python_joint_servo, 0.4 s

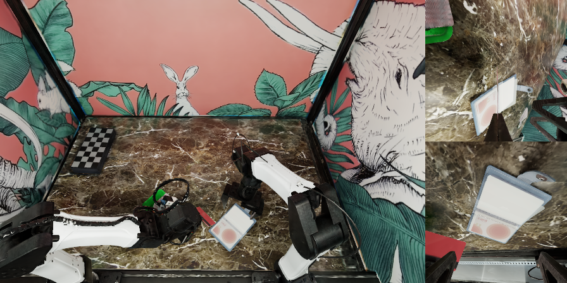R joints 22 93 65 -70 -16 40, 211 -169 97, -24 20 -95, -35 -93 -11, 92. L joints -68 89 45 -6 -18 -107, 184 -37 93, 50 -48 -72, 51 -52 69, 0. Camera -128 -75 881, 63 -1 -77, 0 -100 1
right.servo_j([0.384, 1.620, 1.130, -1.225, -0.280, 0.700])
right.gripper.move(0.092)
left.servo_j([-1.183, 1.546, 0.785, -0.099, -0.311, -1.871])
left.gripper.move(0.000)

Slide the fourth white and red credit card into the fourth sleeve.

right.servo_j([0.370, 1.615, 1.130, -1.268, -0.348, 0.937])
right.gripper.move(0.093)
left.servo_j([-1.311, 1.816, 0.776, 0.440, -0.500, -1.872])
